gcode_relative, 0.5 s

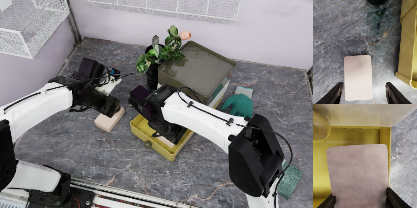R 262 2 91, 31 -19 -93, -45 -89 3, 60. L 315 235 103, 46 -17 -87, -35 -94 0, 61. Camera -114 -21 765, 57 12 -81, 21 -98 1

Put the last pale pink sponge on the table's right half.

T1 G91 G1 X-49.9 Y-104.7 Z-11.9 A-5.9 B1.8 C16.7 S53.4
T2 G91 G1 X-63.0 Y-91.5 Z-17.2 A-4.3 B-4.8 C-2.0 S60.4
